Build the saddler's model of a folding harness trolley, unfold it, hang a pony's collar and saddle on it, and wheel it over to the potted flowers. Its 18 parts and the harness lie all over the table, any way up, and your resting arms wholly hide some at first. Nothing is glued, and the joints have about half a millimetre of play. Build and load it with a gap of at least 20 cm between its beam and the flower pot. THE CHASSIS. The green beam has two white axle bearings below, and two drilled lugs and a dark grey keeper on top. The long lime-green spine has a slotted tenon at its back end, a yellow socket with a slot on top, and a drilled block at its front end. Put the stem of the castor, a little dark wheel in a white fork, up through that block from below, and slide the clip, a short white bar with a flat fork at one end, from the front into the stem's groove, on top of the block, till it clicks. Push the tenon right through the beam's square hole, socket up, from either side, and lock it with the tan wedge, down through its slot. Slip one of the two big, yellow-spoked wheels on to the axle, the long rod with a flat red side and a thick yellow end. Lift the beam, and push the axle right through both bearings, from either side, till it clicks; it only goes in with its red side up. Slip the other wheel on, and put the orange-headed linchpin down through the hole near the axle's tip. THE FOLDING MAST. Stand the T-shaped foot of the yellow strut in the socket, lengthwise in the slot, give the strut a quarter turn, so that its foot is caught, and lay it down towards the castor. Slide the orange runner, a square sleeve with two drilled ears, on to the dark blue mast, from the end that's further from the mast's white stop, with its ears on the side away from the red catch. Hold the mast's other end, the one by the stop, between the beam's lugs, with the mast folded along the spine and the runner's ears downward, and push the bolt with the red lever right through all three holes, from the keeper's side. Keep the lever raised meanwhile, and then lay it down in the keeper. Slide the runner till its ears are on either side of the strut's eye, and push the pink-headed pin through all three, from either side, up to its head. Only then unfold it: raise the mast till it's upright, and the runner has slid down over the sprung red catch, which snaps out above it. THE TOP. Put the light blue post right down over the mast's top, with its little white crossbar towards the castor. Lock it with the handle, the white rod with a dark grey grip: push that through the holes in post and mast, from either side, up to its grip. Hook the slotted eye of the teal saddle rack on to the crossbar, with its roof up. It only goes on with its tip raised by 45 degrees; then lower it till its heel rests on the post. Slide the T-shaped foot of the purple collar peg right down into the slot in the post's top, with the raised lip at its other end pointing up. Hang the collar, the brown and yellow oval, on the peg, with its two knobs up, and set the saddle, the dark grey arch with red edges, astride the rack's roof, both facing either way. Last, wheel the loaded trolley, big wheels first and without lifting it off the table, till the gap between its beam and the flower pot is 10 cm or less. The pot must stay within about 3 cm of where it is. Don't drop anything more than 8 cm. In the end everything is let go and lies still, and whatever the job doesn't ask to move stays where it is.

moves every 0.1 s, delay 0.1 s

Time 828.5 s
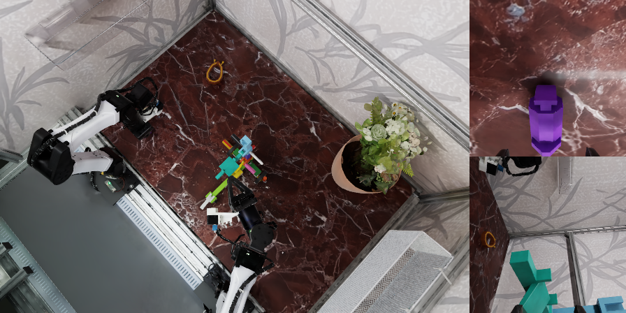C578 R497724278455501589509401506032 L414782332498600498570500428049

L505512505
L505512504
L505512504
L504512504
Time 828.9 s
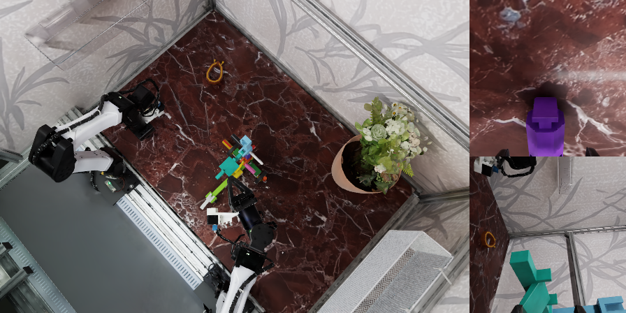C578 R497724278455501589509401506032 L414786332498600498569500428049

L504511504
L504508504
L504508504
L503509504
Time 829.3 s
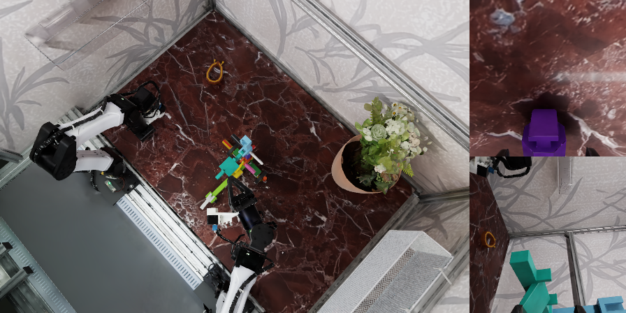C578 R497724278455501589509401506032 L415789332498600498569500428049

L503508503
L503507503
L503506504
L503505503
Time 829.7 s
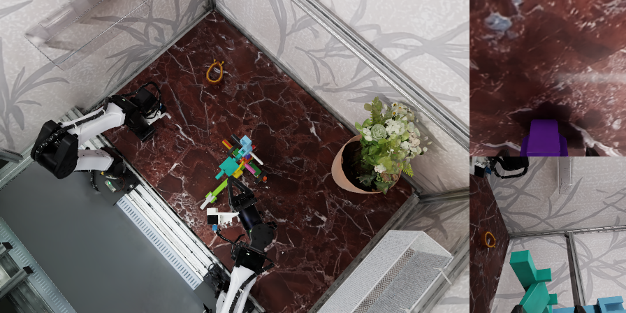C578 R497724278455501589509401506032 L415791333498600498569500428049

L502503502
L502502502
L502502502
L502502502
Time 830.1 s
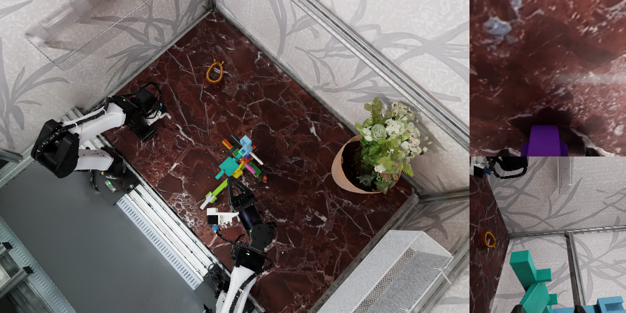C578 R497724278455501589509401506032 L415792333498600499569500428049

L501501501
hold
hold
hold
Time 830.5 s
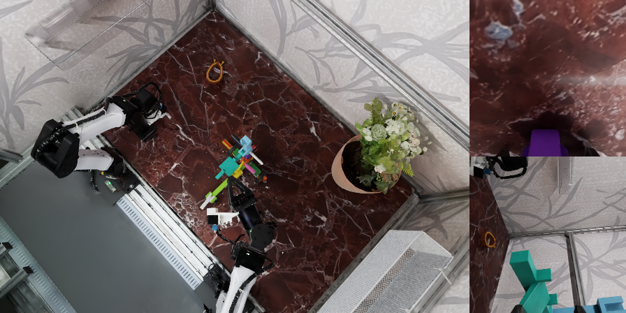C578 R497724278455501589509401506032 L415792333499600499570500428049

L500500500499500499460
L500500500499500499460
L500500500499500499469
L501500500500501500475
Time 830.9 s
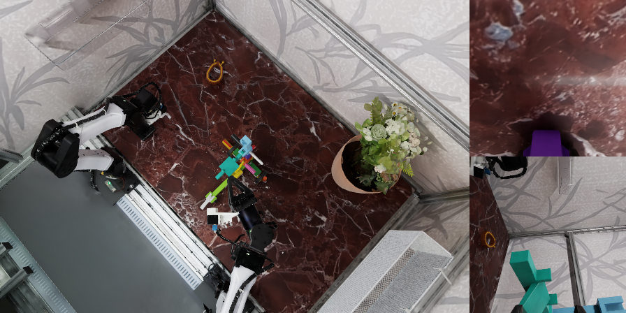C578 R497724278455501589509401506032 L415792333499600499570500428025

L501500500500501500475
L500500500500500500475
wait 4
L500496500
L500493500
L500489500
L501485501
L502482503
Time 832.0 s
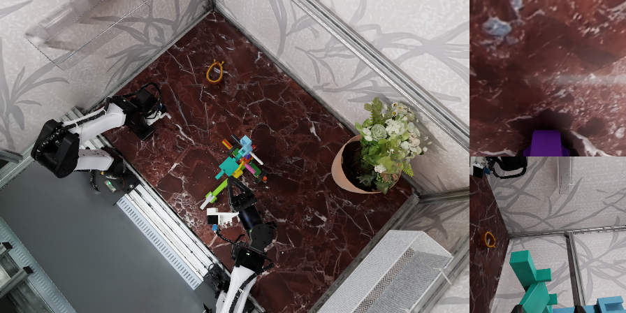C578 R497724278455501589509401506032 L415792333498600499570500428025

L502481503
L508480497
L514478492
L525480485501494499490
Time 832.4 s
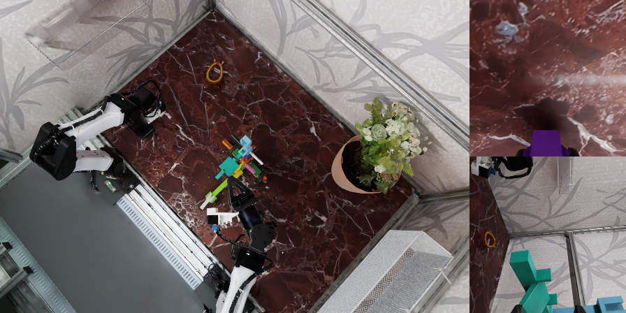C578 R497724278455501589509401506032 L416788333499600499569500428025

L531483480501488499490
L531486479500484500490
L532489479500480500490
L534492479500478500490
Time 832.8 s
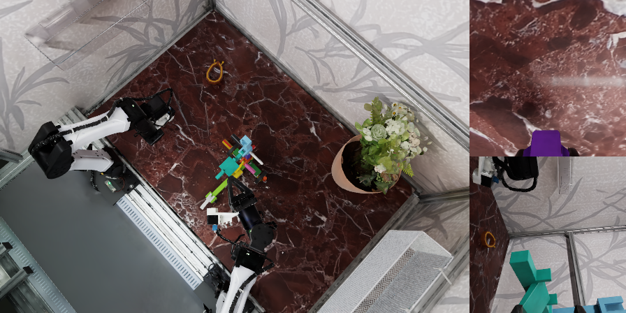C578 R497724278455501589509401506032 L426784326499600500571500430025

L537495477500477500490
L526495485500481499490
L527496487500480498490
L531496485501480498490
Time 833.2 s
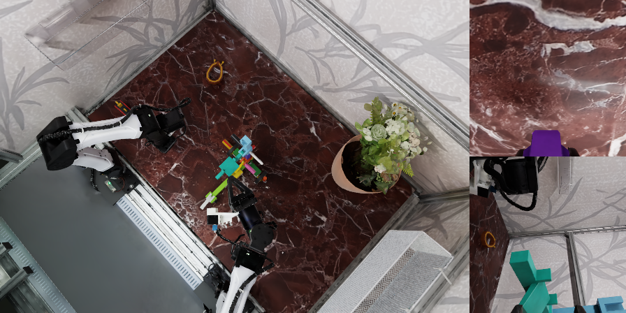C578 R497724278455501589509401506032 L436784319498600499580501440025

L540497480501480498490
L531497485501484498490
L531498487501483497490
L532500485500482498490
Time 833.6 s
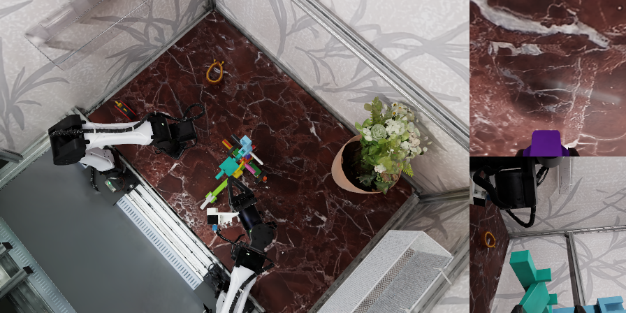C578 R497724278455501589509401506032 L445784312499600499587501451025

L537501481500482498490
L530500485500485498490
L525501489501487498490
L522502490500489498490
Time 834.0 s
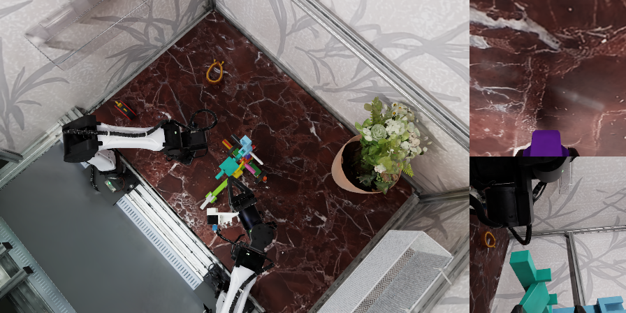C578 R497724278455501589509401506032 L454786307499600499592501461025

L522504490500491499490
L520503491500492499490
L516503494500494498490
L512504496500495498490
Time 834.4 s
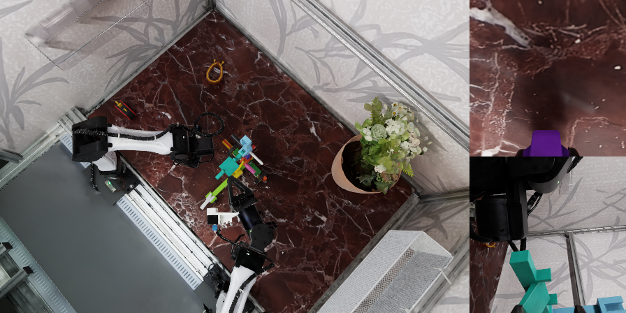C578 R497724278455501589509401506032 L459788304499600499595501468025

L509505497500497499490
L506505498
L505505499
L504506499
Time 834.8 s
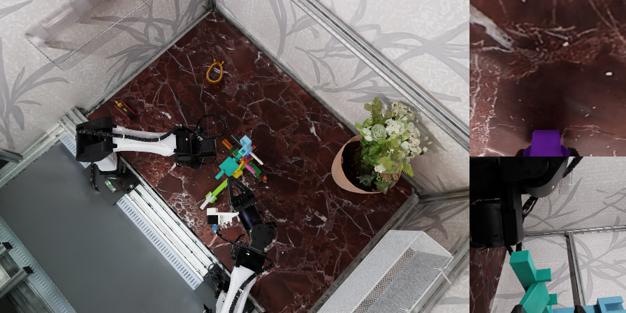C578 R497724278455501589509401506032 L461790303499600499595500470025

L503508499
L501507499
L499505499
L498503499
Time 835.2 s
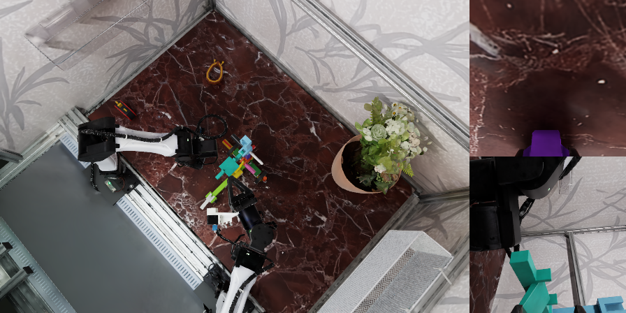C578 R497724278455501589509401506032 L462791303501600499595499470025

L498502499
L497502499
L497502499
L497502499
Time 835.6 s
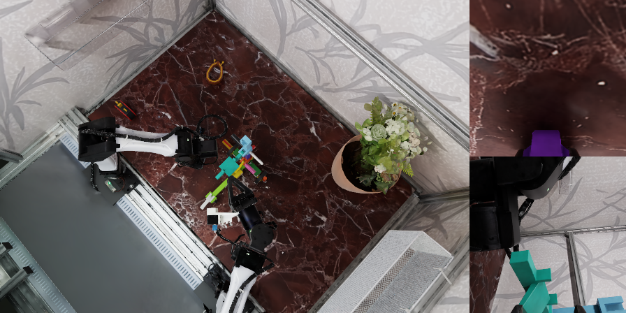C578 R497724278455501589509401506032 L462792303501600499596499471026

L498501499
hold
hold
hold
